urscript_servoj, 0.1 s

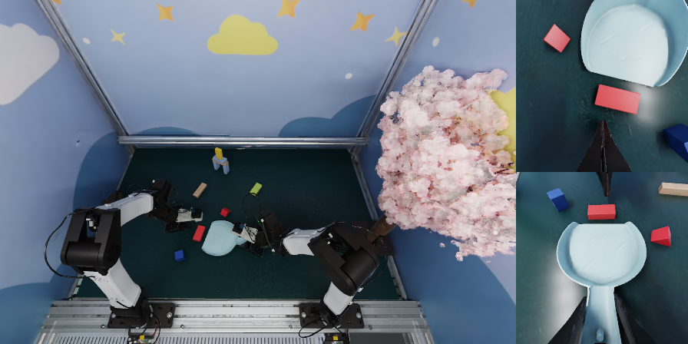R joints 39 97 37 12 -27 -27, 237 -10 28, 15 71 -68, 97 -24 -3, 32. L joints -3 104 58 -41 29 85, 302 206 31, 2 -48 -88, -100 -1 -2, 0. Camera -87 -57 894, 61 -1 -79, 0 -100 1
servoj([0.6870, 1.6960, 0.6484, 0.2056, -0.4755, -0.4741]) # right
rq_move(170) # right
servoj([-0.0556, 1.8121, 1.0196, -0.7197, 0.5023, 1.4911]) # left
rq_move(255) # left

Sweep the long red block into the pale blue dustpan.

servoj([0.6832, 1.6934, 0.6554, 0.1914, -0.4598, -0.4884]) # right
rq_move(255) # right
servoj([-0.0481, 1.8116, 0.9933, -0.7324, 0.5079, 1.5089]) # left
